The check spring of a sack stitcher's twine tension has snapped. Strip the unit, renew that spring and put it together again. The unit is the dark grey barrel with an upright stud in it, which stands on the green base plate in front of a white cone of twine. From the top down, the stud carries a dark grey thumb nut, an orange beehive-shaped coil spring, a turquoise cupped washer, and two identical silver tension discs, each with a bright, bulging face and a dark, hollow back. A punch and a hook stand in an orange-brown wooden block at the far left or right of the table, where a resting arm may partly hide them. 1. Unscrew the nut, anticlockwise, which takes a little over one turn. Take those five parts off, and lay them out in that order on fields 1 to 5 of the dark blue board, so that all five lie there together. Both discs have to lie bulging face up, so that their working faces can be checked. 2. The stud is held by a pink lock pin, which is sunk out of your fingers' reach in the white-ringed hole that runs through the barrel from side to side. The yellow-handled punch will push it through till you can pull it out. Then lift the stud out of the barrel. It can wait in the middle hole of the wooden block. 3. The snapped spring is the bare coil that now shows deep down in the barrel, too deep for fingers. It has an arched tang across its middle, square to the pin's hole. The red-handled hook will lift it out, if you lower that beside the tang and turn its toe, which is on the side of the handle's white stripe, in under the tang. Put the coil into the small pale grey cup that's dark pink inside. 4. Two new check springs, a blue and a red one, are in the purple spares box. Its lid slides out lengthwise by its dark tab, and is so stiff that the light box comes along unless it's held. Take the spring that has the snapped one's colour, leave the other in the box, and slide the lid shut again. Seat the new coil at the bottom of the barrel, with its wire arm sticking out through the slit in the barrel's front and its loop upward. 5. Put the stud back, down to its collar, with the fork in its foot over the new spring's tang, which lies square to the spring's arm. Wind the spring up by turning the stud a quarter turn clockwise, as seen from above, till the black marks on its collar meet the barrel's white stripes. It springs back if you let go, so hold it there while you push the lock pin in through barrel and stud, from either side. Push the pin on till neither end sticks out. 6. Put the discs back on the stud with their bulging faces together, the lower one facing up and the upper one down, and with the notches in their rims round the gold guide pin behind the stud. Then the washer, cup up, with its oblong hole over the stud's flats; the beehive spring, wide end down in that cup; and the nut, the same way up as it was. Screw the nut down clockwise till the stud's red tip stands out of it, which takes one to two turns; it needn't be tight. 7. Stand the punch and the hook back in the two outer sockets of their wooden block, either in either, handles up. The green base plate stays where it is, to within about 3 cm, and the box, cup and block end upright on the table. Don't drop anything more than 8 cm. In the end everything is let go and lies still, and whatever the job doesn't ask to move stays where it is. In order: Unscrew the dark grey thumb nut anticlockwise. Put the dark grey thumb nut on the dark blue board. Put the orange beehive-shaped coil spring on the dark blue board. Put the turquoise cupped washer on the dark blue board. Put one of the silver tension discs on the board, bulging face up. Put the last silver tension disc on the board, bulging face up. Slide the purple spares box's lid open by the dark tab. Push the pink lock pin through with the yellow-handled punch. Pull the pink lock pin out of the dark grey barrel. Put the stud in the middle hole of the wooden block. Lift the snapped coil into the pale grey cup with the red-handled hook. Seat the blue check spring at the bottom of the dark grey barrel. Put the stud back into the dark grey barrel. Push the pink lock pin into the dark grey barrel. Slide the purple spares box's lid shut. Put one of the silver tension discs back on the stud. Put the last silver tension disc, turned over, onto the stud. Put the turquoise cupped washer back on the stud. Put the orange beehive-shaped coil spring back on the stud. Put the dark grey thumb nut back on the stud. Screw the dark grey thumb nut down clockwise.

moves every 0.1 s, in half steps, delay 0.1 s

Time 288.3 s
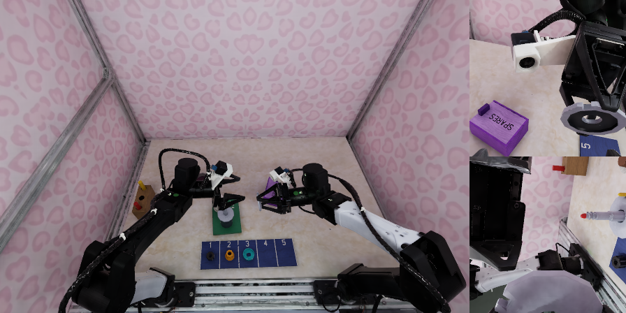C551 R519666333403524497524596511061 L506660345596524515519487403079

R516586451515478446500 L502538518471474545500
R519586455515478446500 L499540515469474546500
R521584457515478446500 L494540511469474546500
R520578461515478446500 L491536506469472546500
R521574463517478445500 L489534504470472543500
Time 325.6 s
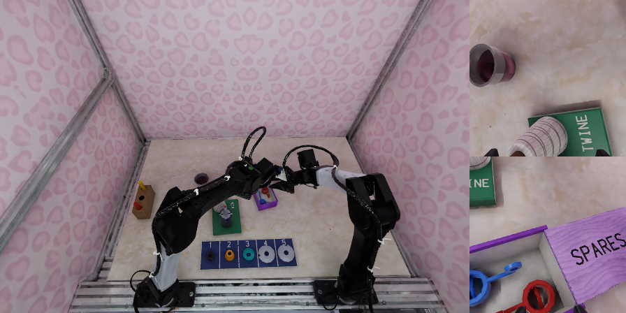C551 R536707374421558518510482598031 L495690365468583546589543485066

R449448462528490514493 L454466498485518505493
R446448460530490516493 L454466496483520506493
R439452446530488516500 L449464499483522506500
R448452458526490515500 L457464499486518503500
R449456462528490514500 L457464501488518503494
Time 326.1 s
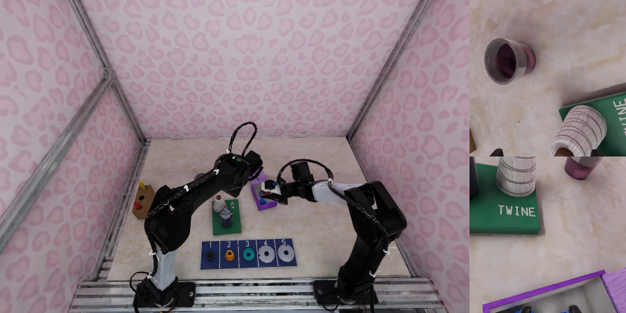C551 R526706361416552515501473596025 L485688366465586538583547471059

R449460462528492516500 L457470499486520503494
R441468447530490516500 L451470502484520503500
R450466460526492515500 L460470503488518503500
R452472469528496514500 L457472501486520503494
R454478475530498516500 L453474502484522503494
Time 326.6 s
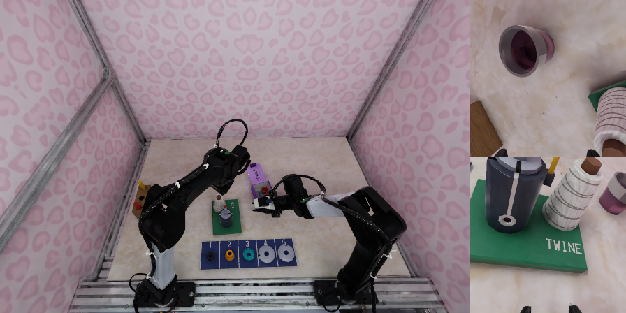C551 R517708350412546511493464593025 L476688366462588530576548457051

R452490467530496516500 L448474505485522505500
R455512471526496515500 L436476506481524508495
R459532482523500513500 L432476507477528509495
R470526494519504510500 L446476504483524506500
R479500507517506511500 L440478505479526509500
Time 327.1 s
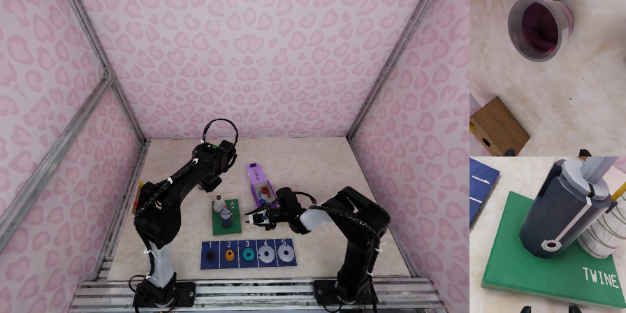C551 R510715340409541508488456589025 L463689367458588521567546442044

R486470519517508511500 L436482508478530511500
R491464523514508509500 L451482509483524508500
R494474518508508507500 L441486511480526511500
R495478515507508505500 L435488512476530513500
R495478515505508505500 L447490511482524512500
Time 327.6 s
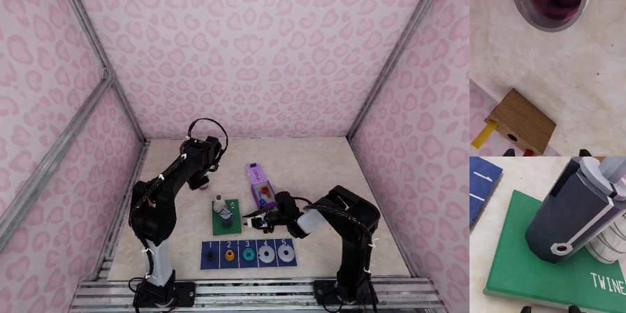C551 R508716340408538510489452587025 L452688368455588513556540427044

R496482511505506505500 L435494510479524515500
R497484507503504503500 L429494511475528518500
R497488503 L445492512481524514500
R498490500 L433492512479524517500
R498492500 L427490514475528518500
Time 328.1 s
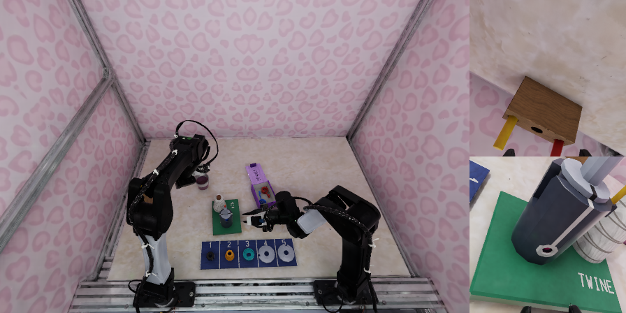C551 R508714342408536514493450586025 L438689369448585505541530414044

R500496500 L443490512481522514500
L431490513479524517500
L427492512475528518500
L443490512481522514500
L437492514481522514500
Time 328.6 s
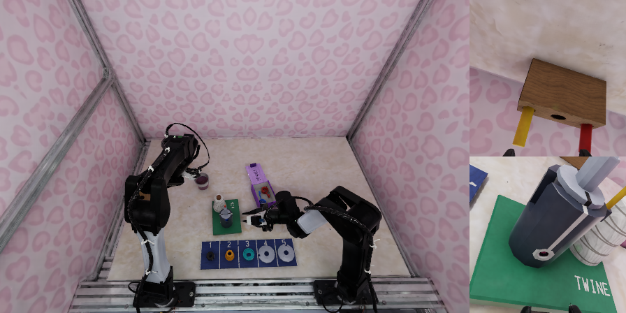C551 R508713342408536514493450586025 L427690370441581499527519406044

L442492517483522516500
L443490519483522516500
L454490516490516512500
L463490516492514510500
L467490515494514510500
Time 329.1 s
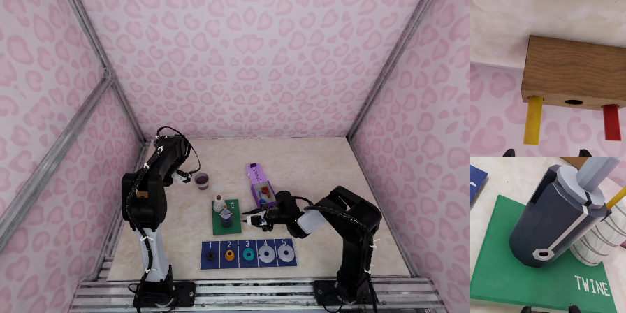C551 R508713342408536514493450586025 L416691370435576495515507401044

L467490515494512510500
L468492513495510507500
L470494513497508507500
L474492512497508507500
L474494512497508507500
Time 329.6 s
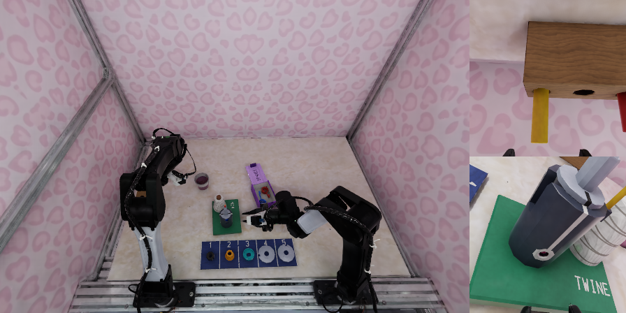C551 R508713342408536514493450586025 L411690372432573495508502400043

L475494509497508507500
L479494509499506506500
L485496507
L491496504
L493498504
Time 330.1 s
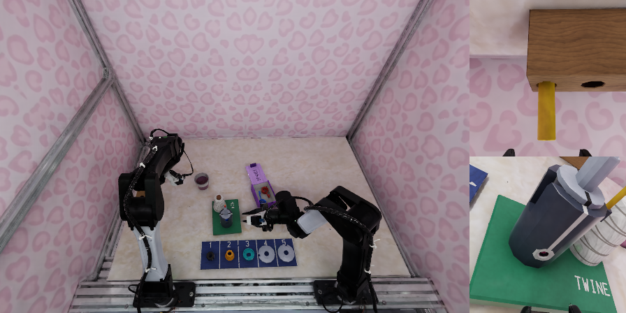C551 R508713342408536514493450586025 L409690373430571496505499400043

L492498502
L492498502
L494498499
L494498499
hold
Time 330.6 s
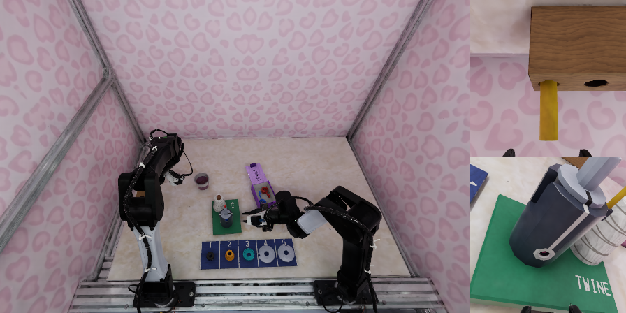C551 R508714342408536514493450586025 L408690373430571497505500400043

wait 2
L502496500
L502496500
hold
L502496500
L502496500
hold
L486510501
L474520504502500500500
L470524504
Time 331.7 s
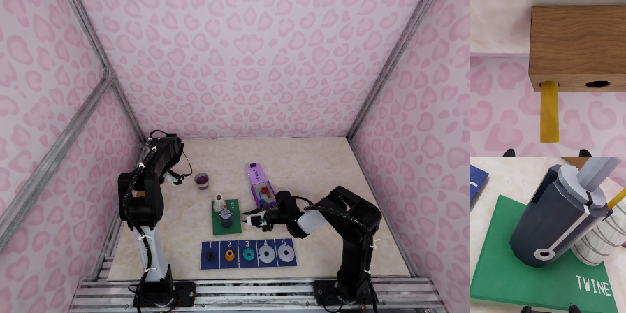C551 R508714342408536514493450586025 L407692373429571496505499400043

L471520506
L477516509506502501500
L481516508
L483512508
L488504509
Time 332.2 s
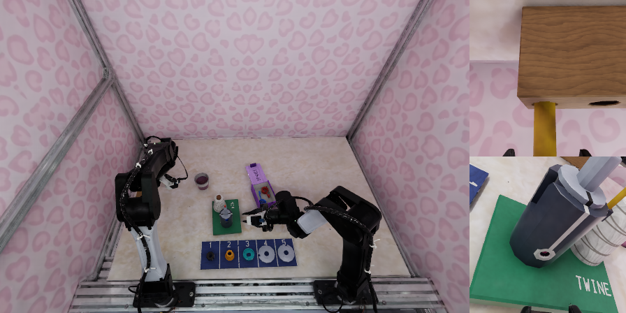C551 R508714342408536514493450586025 L402696372429571495505499400043

L487502507
L486504503
L486504501502500500500
L488500503
L493496504
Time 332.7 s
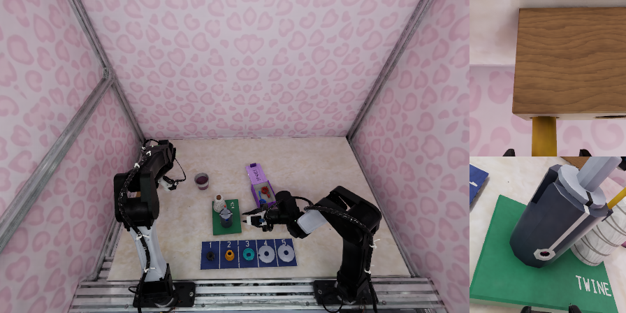C551 R508714342408536514493450586025 L400699372429571495505499400043

L497494505
L499496504
L499496504
L498496502
L498496502
L498496502
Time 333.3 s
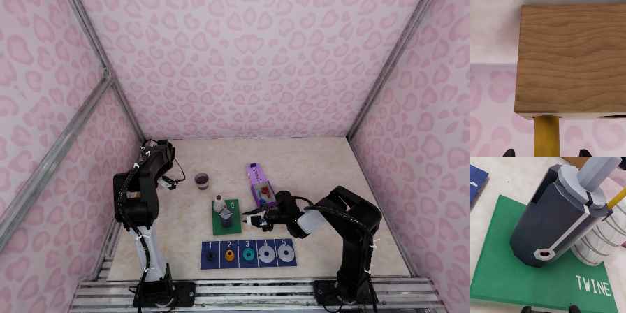C551 R508714342408536514493450586025 L399699372429571496505500400043

L498496500
L500496500
hold
hold
hold
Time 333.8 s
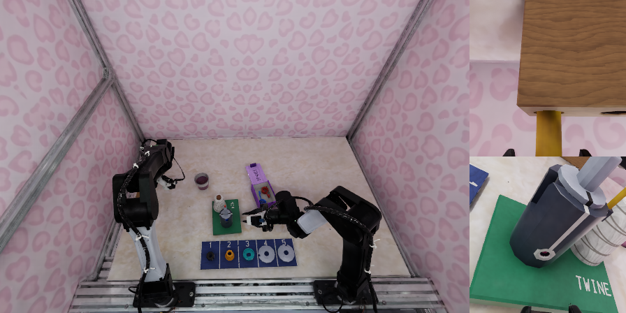C551 R508714342408536514493450586025 L399698372429571497505501400043

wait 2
L502502500500500500491
L502502500500500500491
L500502500500500500482
L500500502500500500482
L500500502500500500482
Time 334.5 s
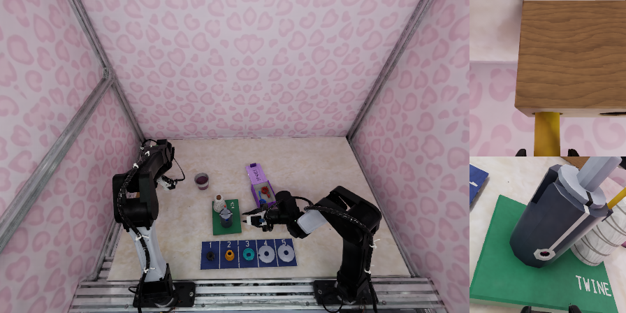C551 R508714342408536514493450586025 L399698372429571497505500400020

L500500502500500500486
L500500502500500500488
L500500502500500500489
L500500502500500500493
L500500502500500500493
